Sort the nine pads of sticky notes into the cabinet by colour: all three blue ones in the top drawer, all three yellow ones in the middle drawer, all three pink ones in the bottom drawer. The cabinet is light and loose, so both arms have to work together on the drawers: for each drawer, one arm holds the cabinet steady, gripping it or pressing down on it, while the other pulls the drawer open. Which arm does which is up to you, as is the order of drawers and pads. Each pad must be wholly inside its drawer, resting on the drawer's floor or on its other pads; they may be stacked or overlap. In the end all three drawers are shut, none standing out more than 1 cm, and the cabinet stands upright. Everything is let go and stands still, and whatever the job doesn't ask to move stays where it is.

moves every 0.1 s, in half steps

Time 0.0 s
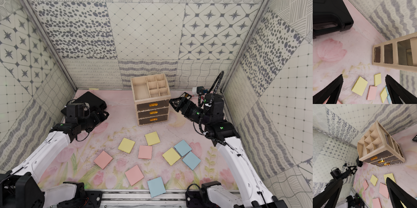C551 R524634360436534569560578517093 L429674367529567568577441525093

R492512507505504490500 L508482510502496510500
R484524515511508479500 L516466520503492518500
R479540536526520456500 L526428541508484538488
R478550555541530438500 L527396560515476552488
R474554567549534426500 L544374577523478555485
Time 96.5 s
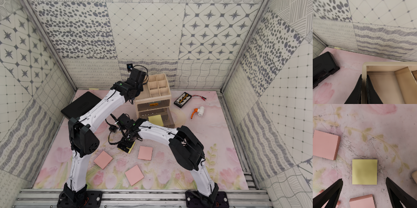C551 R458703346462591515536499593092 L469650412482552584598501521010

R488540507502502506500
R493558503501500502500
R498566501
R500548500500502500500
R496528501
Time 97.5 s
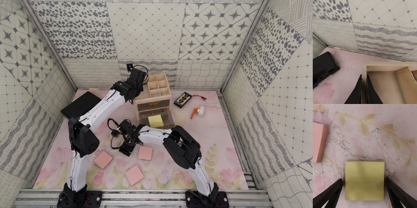C551 R458715346462591515536499593092 L469650412482552584598501521010

hold
hold
R501500502499500498460
R501500502499500498460
R501498502499500498460
R500498500500500500460
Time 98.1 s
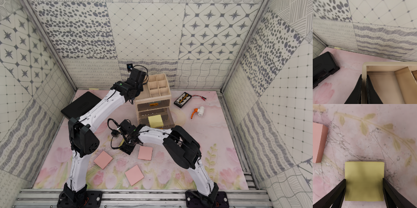C551 R458715346462591515536499593074 L469650412482552584598501521010

R500498500500500500460
R500498500500500500460
R500480500
R500462500497500499490
R501442497500504500490
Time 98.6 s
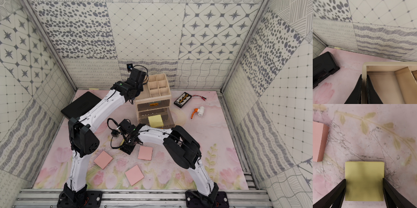C551 R459714345463592514536500593074 L469650412482552584598501521010

R499428496501506504490
R501420487505514509490
R503406480509520514490
R509392462513528517490
R522394445512532515490
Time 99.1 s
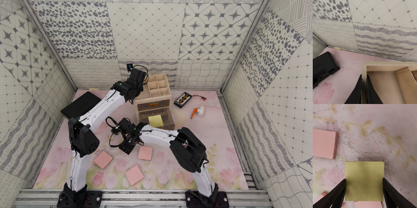C551 R461704341463591518545500589074 L469650412482552584598501521010

R541388433512536515490
R556380432514540514490
R571370450516542513490
R578362469516544513490
R585366498514544510490
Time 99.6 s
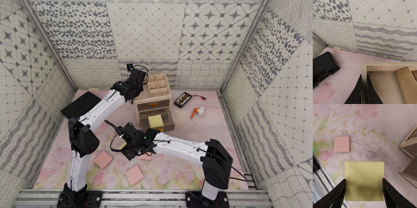C551 R471681330462587532563499578074 L469650412482552584598501521010

R594376516513546506490
R592380540514546508490
R589374561515546511490
R591380588519550516490
R587388602522552518490
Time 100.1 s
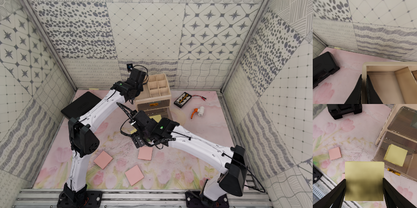C551 R486662339469583546582499557074 L469650412482552584598501521010

R582422615523552517490
R576446623523552517490
R565486621521548511490
R553514619519542510490
R532542591512530504490
